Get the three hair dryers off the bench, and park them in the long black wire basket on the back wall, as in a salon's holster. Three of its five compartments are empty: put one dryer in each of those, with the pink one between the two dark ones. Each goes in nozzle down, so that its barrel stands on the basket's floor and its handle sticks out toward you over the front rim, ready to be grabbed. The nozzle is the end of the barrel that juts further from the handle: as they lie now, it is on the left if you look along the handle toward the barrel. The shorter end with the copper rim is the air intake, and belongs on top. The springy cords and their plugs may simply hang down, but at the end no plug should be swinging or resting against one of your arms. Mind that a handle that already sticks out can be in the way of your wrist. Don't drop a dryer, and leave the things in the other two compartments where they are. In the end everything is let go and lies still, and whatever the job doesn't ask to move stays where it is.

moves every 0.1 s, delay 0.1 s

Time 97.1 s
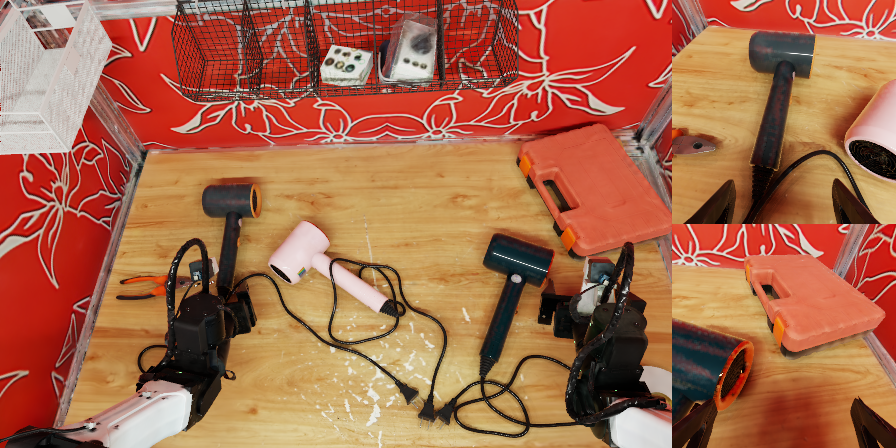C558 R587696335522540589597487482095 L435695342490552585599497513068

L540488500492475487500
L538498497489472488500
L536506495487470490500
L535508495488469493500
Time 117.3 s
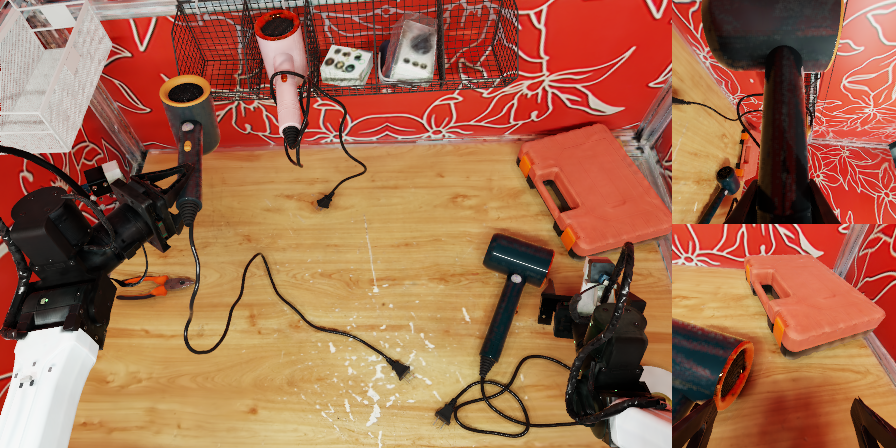C558 R587696335522540589597487482095 L439625354559513579507401512034

L506453494511505492490
L504463491512503497490
L503464491513503500490
L503463491515502502490
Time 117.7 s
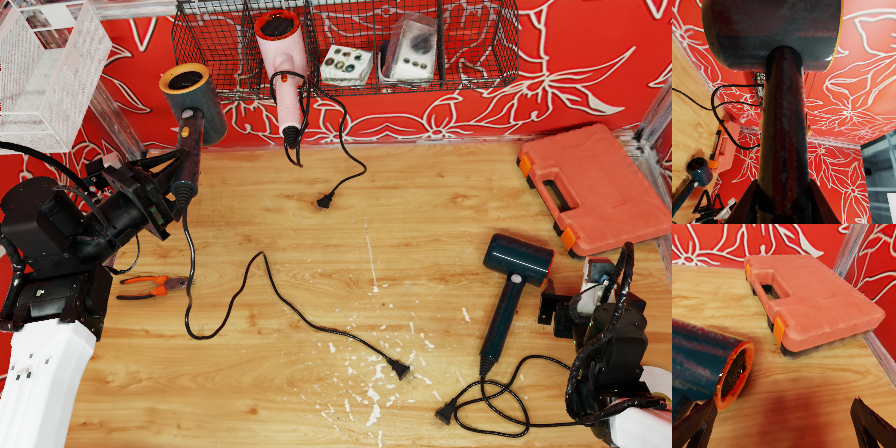C558 R587696335522540589597487482095 L440623354561511578498401515034

L503463491516502503490
L502464491515502504490
L501468492514501503490
L501474492511501503490
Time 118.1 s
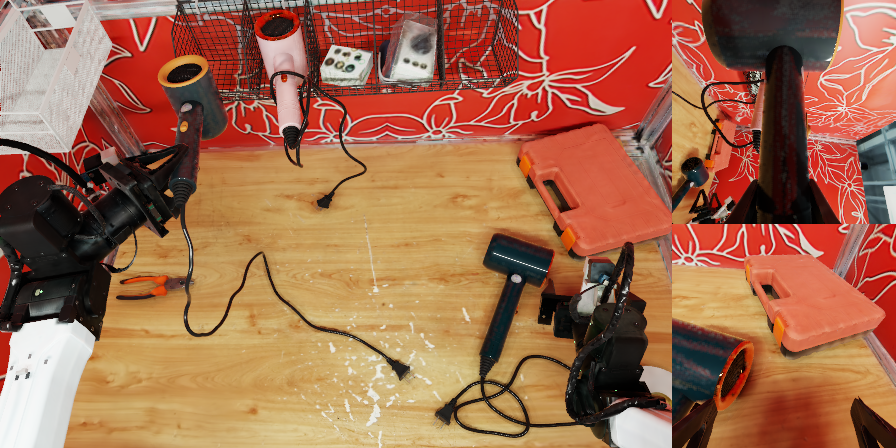C558 R587696335522540589597487482095 L441619354563507577498401511034

L499483494508500502490
L498492497504499502490
L498500501
L498505503
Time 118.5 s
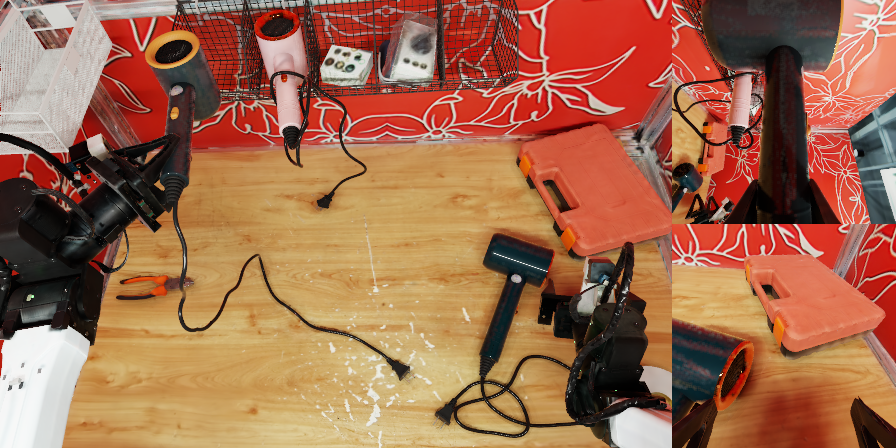C558 R587696335522540589597487482095 L441612352564500577500400500034

L498506503
L498506503
L499506502
L499506502
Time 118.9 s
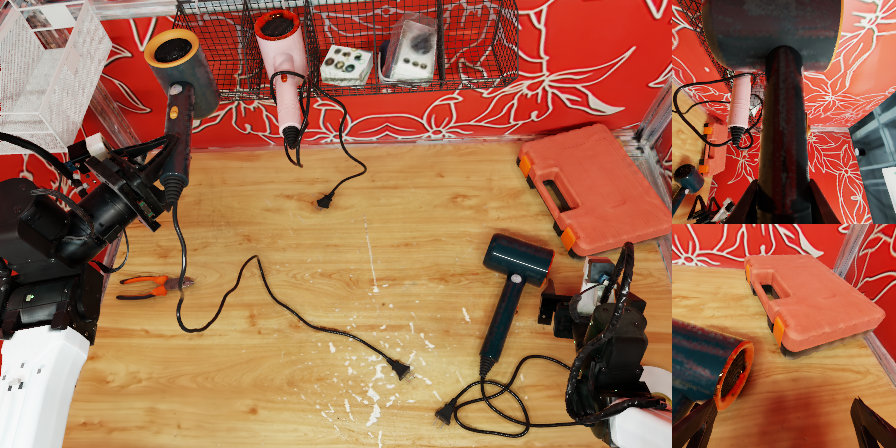C558 R587696335522540589597487482095 L441612352564500577500400500034

L499506502
L499505502
L499505502
L500504501
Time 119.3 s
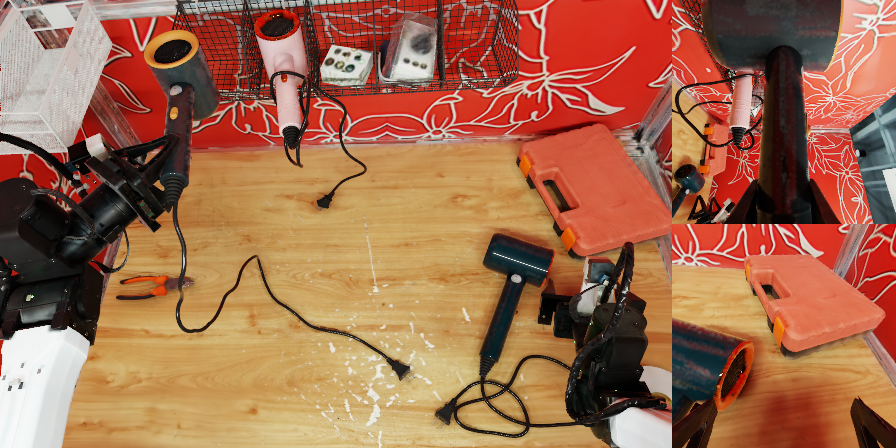C558 R587696335522540589597487482095 L441613352563501577500400501034

L500503501
L500503501
L500502501
L500502501
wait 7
L500501511
L500501521
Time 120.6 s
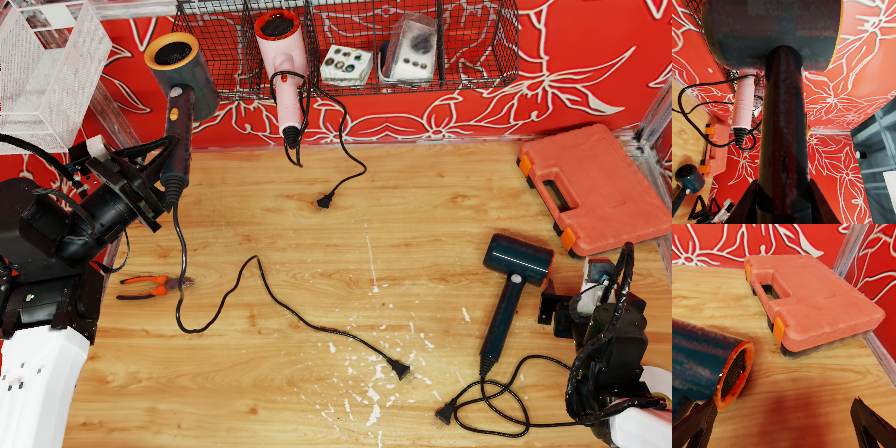C558 R587696335522540589597487482095 L441614352563502577500400502034

L500498535
L501492543
L501485547505501500490
L501487552505500501490
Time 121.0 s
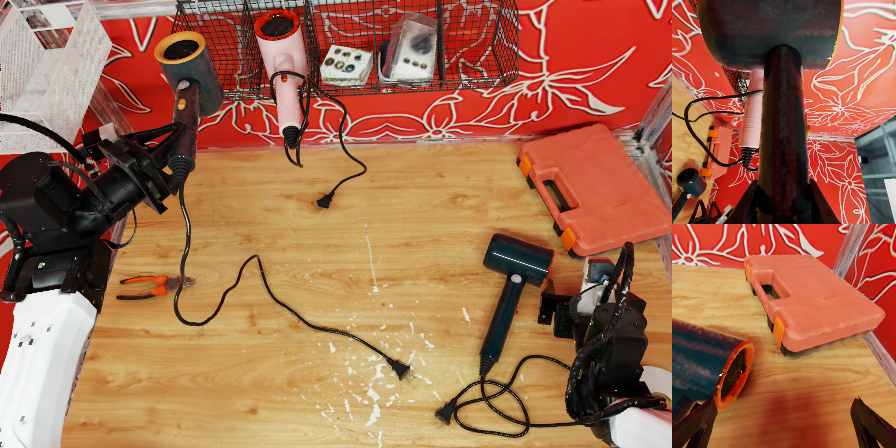C558 R587696335522540589597487482095 L440616365564504577500400505034

L500497554503500500490
L501501552503500500490
L503508542504501500490
L504513535506502501490
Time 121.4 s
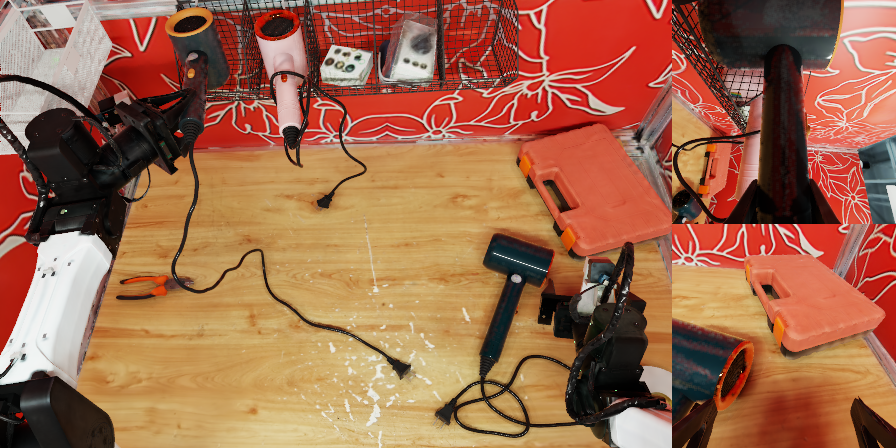C558 R587696335522540589597487482095 L439622384564506577499400508034

L504517522506501501490
L505516513507501501490
L506510505508501501490
L506512501506501501490
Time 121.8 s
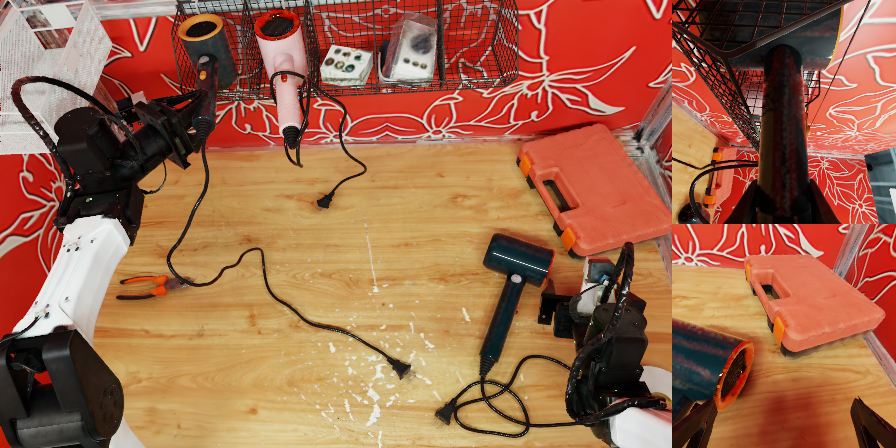C558 R587696335522540589597487482095 L439630389564504577500400506034

L506509501504501500490
L506506501
L506504501501501500540
L505504501501501500540
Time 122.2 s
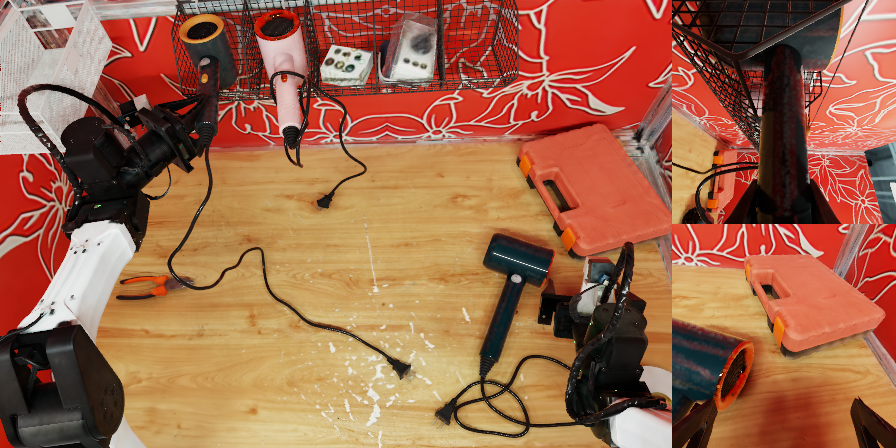C558 R587696335522540589597487482095 L439631390564502577500400502039

L505504500500501500540
L504513501494501498515
L503517501492501498510
L501518501491501498500
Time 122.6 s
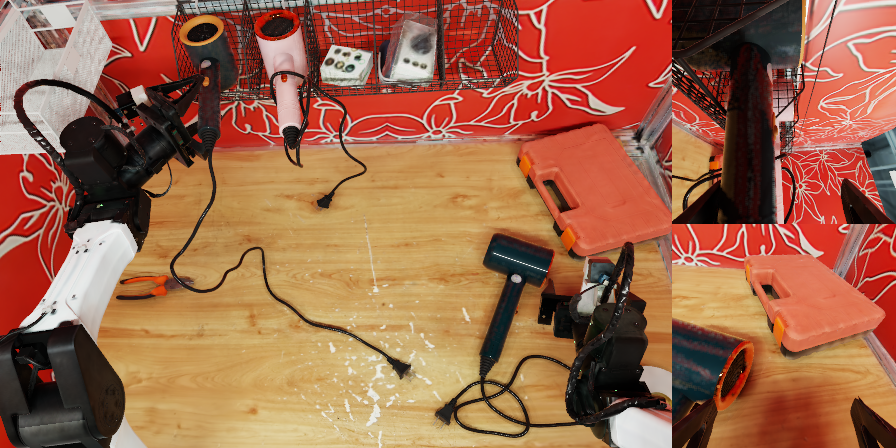C558 R587696335522540589597487482095 L440627389565497576502400494083

L500518501491500498500
L500517501492500498500
L500514501493500498500
L500510501495500498500
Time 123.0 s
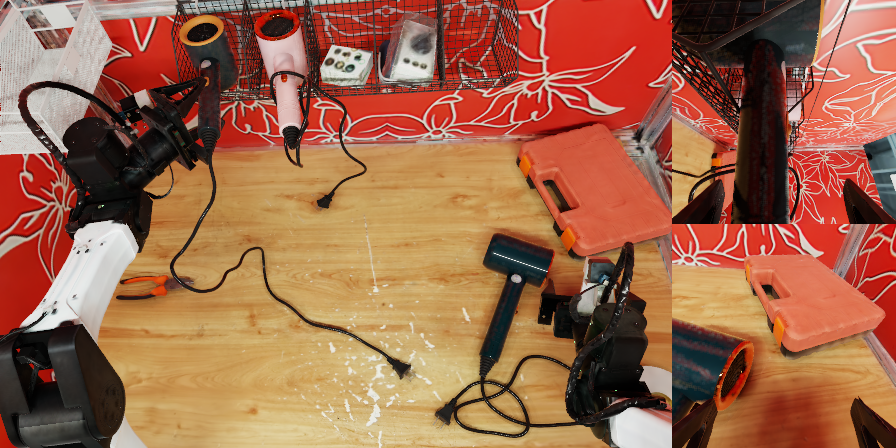C558 R587696335522540589597487482095 L441630389565500576501400499085

L500505501
L500502501
hold
hold
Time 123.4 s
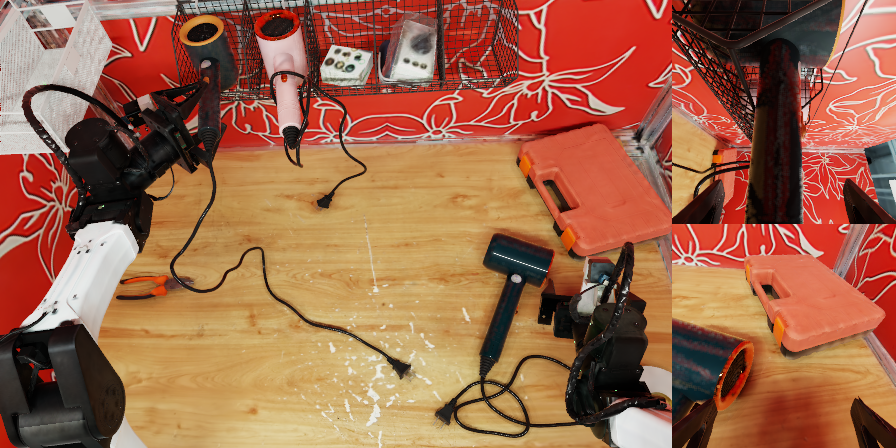C558 R587696335522540589597487482095 L441631389565501576500400502085

hold
R493498494499502502472 L496500494501500500509
R486496488498503504472 L491500486501499500509
R476495481495507506485 L487496470501498500505
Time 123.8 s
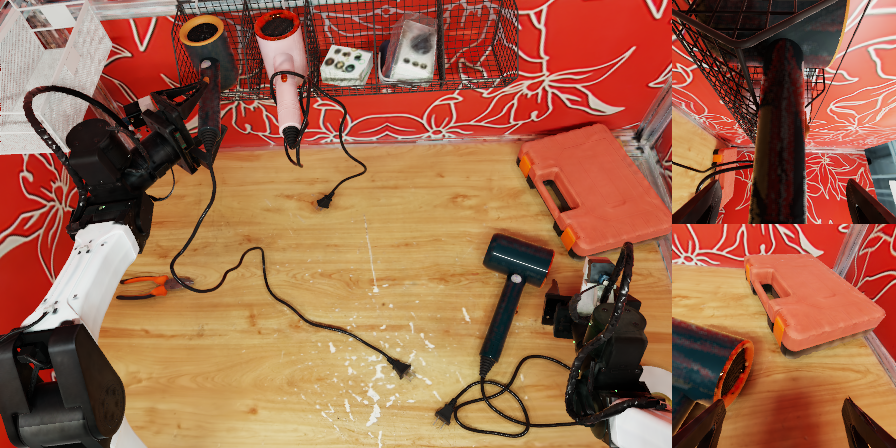C558 R585696335522541589598488482076 L441634389565503576499400504091

R470497475492511508500 L485482455504497501500
R467504471488515509500 L482459436508496502500
R469506470486519509500 L484450424509496502500
R471507469486521508500 L487450419508496502500
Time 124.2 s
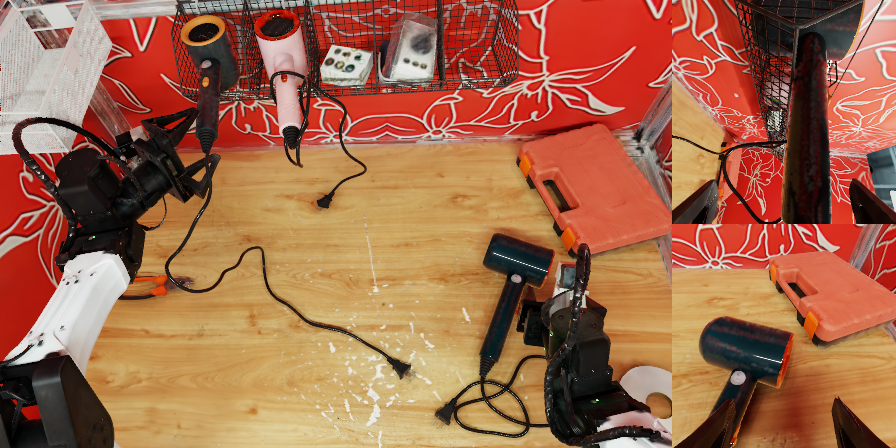C558 R568692329519547586598496481068 L436633373561504579499400507094

R474508467486523506500 L489454418506497502500
R478508466488523504500 L489460427503497501500
R482509467489523501500 L489466436
R491508470491521499500 L491475450499499500500
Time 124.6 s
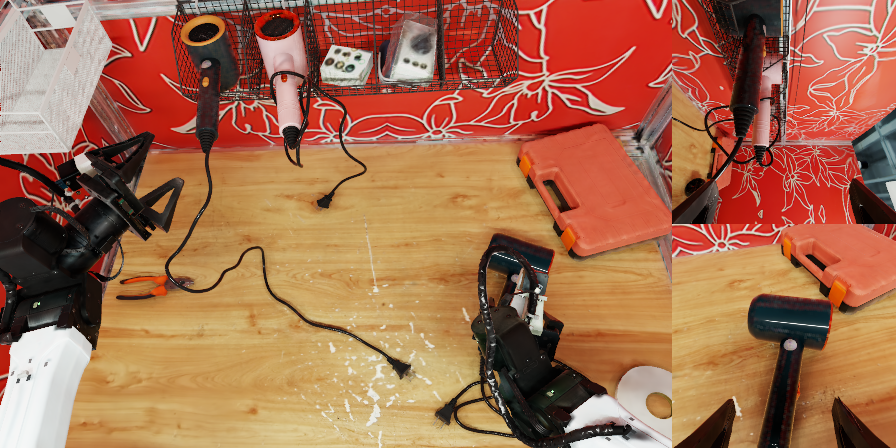C558 R552693323524559577595502469068 L431618350557499582500400498094

R498505475494518498500 L492483461497500499500
R508502482497514497500 L496492476497501499500
R513500488499510496500 L499495486
R514499493500508495500 L502494491
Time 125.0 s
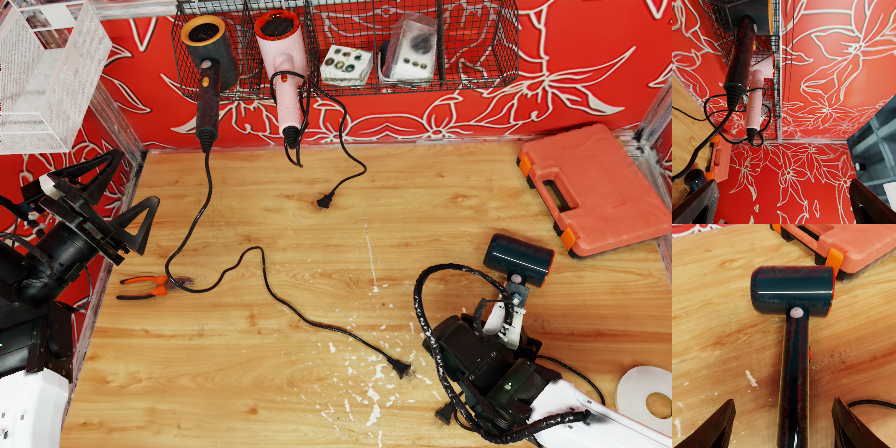C558 R549695317531563571591502459068 L428616342556501583499400502094

R511498496500505495500 L501491492
R509497498501504496500 L500490492
R507496499501503496500 L500489493
R505496499501502496500 L501489493503500501500
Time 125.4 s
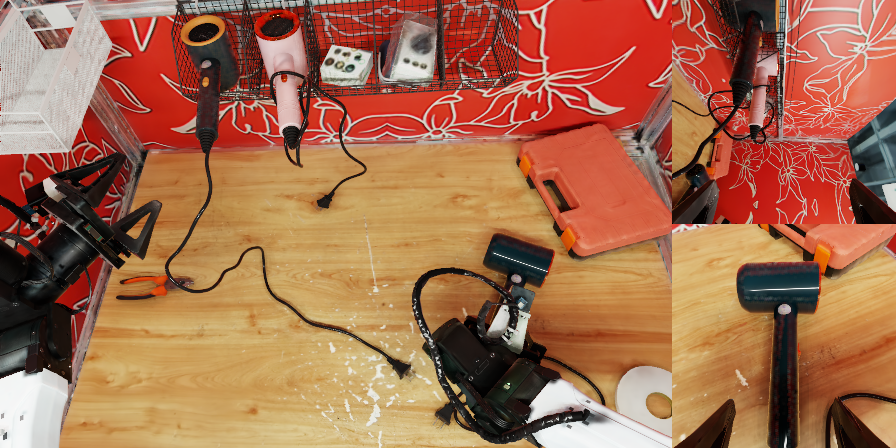C558 R550695316534563570590500456068 L428616342557502582498400504094

R503497500501501497500 L501489494503500501500
R502499500 L501491496
L500494499
L499498501
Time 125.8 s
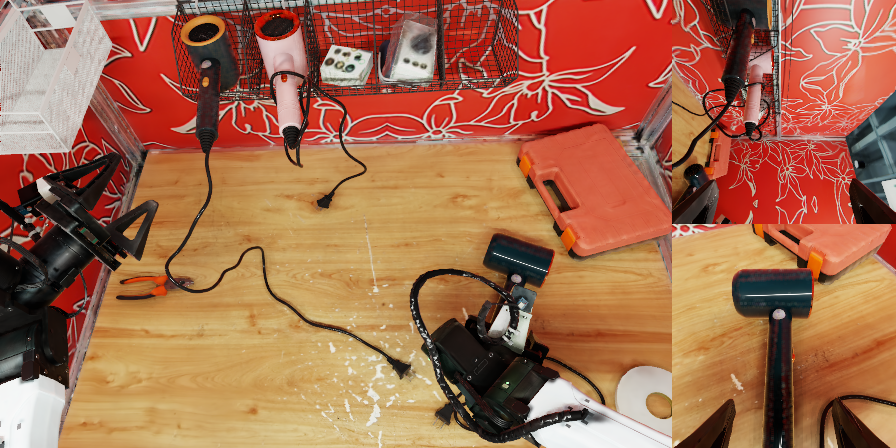C558 R551694316537562570589499455068 L428614340557500582499400501094

hold
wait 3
R498513503
R497524507
R499536511
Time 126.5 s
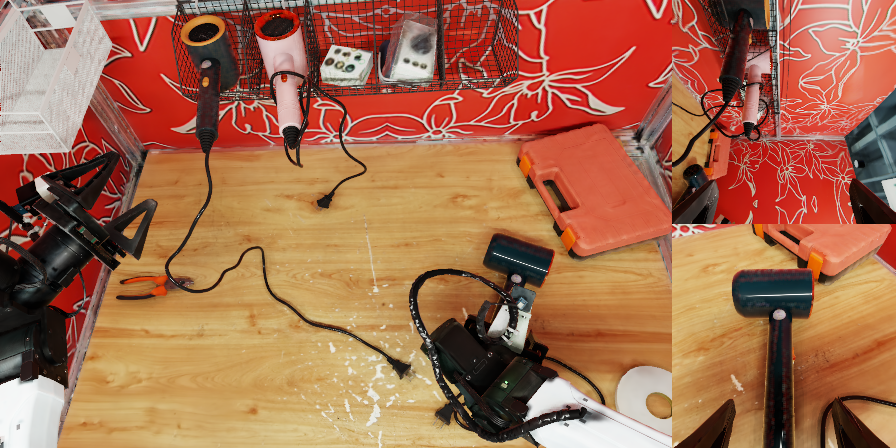C558 R551696317537561570589498455068 L428613340557500582499400501094

R502541513500499502500
R503537515501499503500
R501531516502499504500
R496519512502498505460
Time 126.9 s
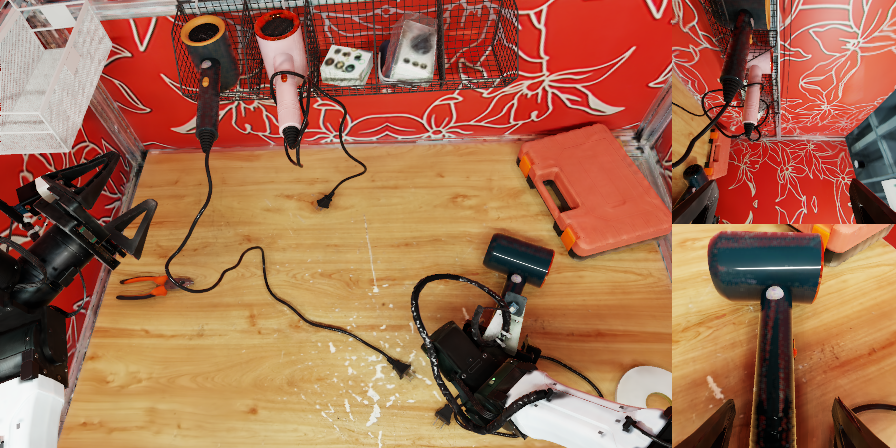C558 R553709320540562568588495453068 L428613340557500582499400501094

R495509508502498505460
R495503504502498505460
R497502502501498504466
R497502502501498503466
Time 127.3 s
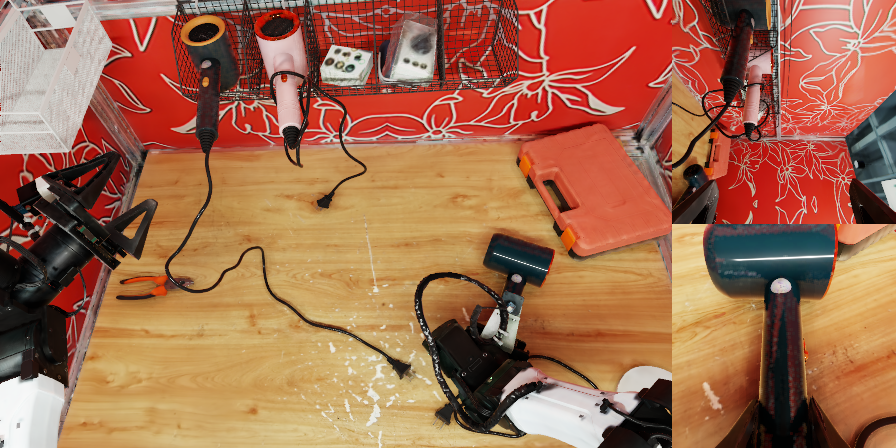C558 R553710321538561569589496454034 L428613340557500582499400501094

R497502502500499504466
R497492501500499504490
R498481501500499503490
R498462501500496497490
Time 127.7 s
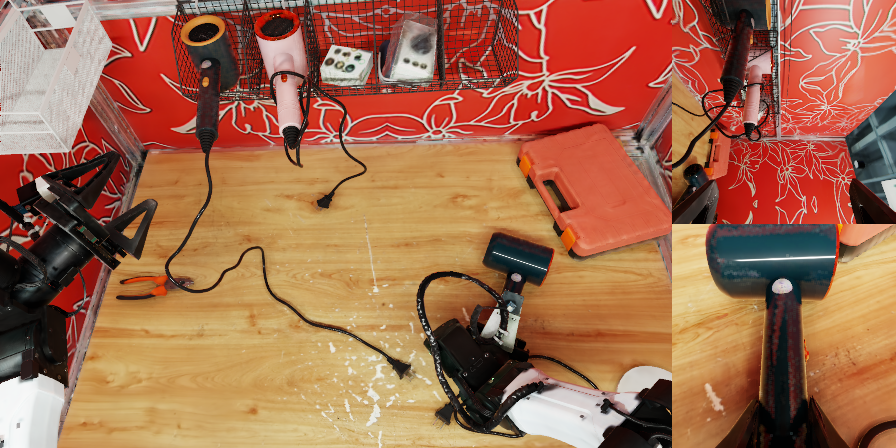C558 R553710322537562569589497455034 L428613340557500582499400501094

R498445503502494491490
R499427512505490479490
R500414520509487469490
R502408525511486460490
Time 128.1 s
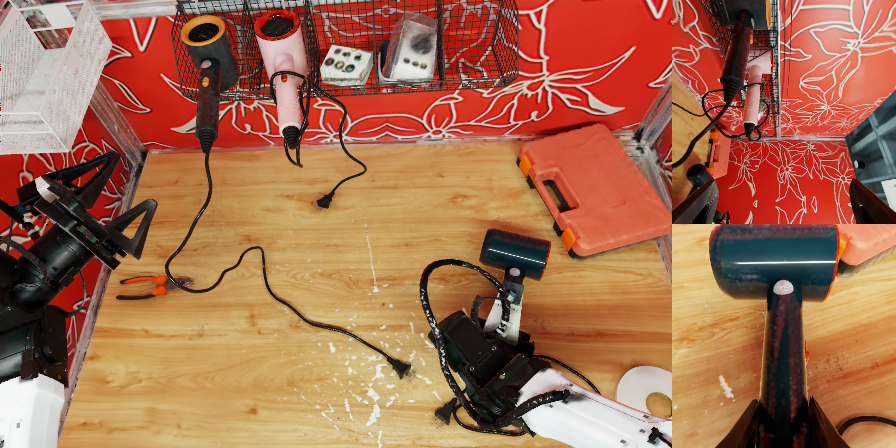C558 R551698322534562570593487466034 L428613340557500582499400501094

R506405526512486455490
R508403527511489454490
R508399527511492455490
R507396527511495457490
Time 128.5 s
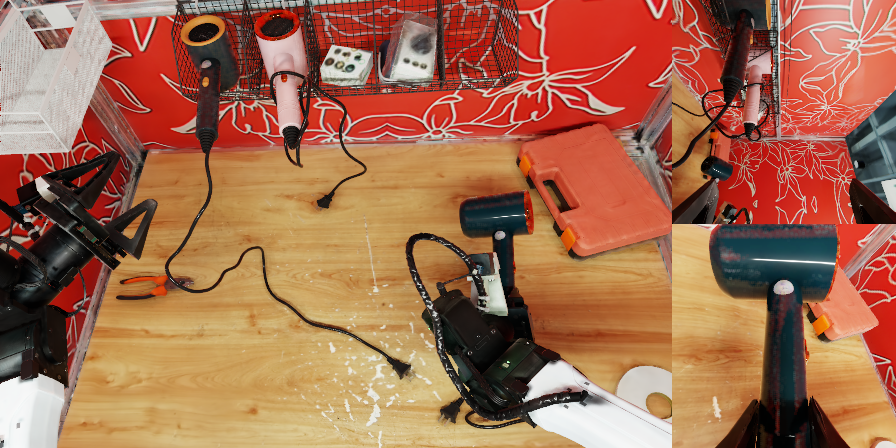C558 R550680329540547579586450487034 L428613340557500582499400501094

R506396526510497459490
R507397524510499461490
R508397523510501464490
R507398521509503466490
